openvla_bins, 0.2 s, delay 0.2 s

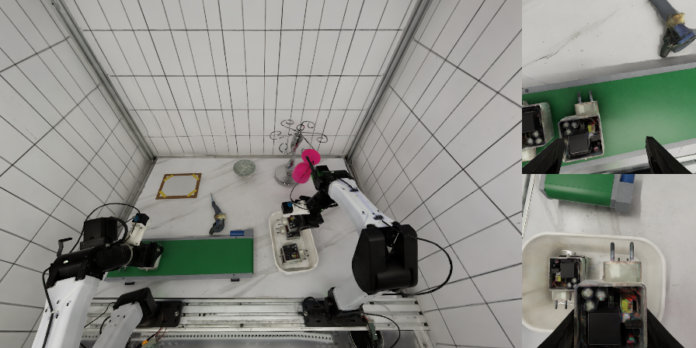R 136 175 713, -46 64 62, -17 -75 64, 59. L -373 253 639, 11 24 96, 99 6 -13, 73. Camera 800, 0 -65 -76

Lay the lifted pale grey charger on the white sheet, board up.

128 128 128 128 128 128 124 147 121 129 141 151 140 211
